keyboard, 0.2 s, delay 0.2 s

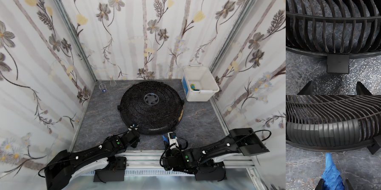R 145 795 236, -28 57 77, 96 14 25, 27. L -80 830 282, 22 83 52, 92 0 -40, 59. Camera 870, -1 78 62, 100 2 0

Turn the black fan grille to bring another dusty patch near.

R> x27 L> d4 f2 w8
